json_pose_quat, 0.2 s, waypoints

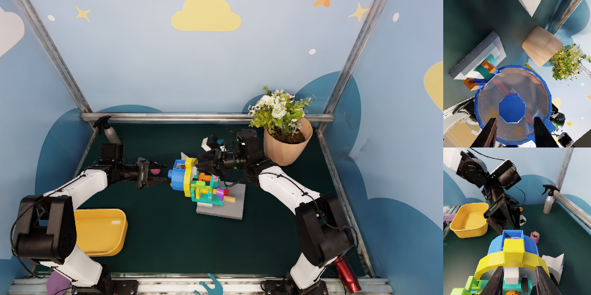R 357 5 242, 18 95 -26, 98 -17 3, 37. L 360 150 162, 24 -90 -37, 70 -11 71, 41. Camera -117 -63 898, 63 0 -77, 0 -100 0
{"right": {"position": [0.357, 0.005, 0.242], "rotation": [0.381, -0.603, -0.517, -0.473], "gripper": 0.037}, "left": {"position": [0.360, 0.150, 0.162], "rotation": [0.548, 0.733, 0.382, -0.124], "gripper": 0.041}}

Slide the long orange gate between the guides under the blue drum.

{"right": {"position": [0.345, -0.007, 0.242], "rotation": [0.391, -0.597, -0.521, -0.468]}, "left": {"position": [0.354, 0.159, 0.166], "rotation": [0.553, 0.732, 0.376, -0.131], "gripper": 0.042}}
